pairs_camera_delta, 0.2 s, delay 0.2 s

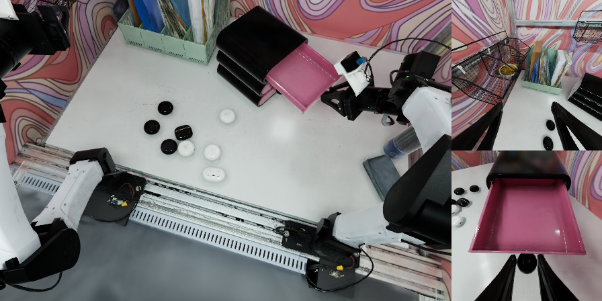R 281 -150 656, -56 -28 78, 71 -65 27, 30. L -331 -249 440, 3 -78 63, 100 3 -1, 72. Camera 696, 0 -39 -92

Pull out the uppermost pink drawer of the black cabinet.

R: position x=+15 y=+27 z=-1 rotation rx=-2.8 ry=+1.2 rz=+1.0 grip=-10 | L: rotation rx=-0.1 ry=+0.0 rz=-0.1 grip=+1
